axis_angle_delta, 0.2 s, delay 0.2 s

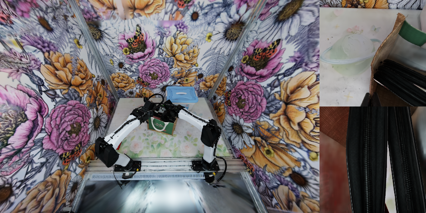R 345 37 148, 24 48 -84, 88 -47 -2, 15. L 360 161 240, 73 6 -68, 7 -100 -2, 5. Camera -138 59 882, 65 -1 -76, -1 -100 0

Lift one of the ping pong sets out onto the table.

right position: -0.1 -1.3 6.9; rotation: 0.85 -0.53 -0.09 5.2; gripper: 0.0
left position: -0.5 -1.0 1.9; rotation: 0.91 -0.29 0.28 4.6; gripper: 0.0
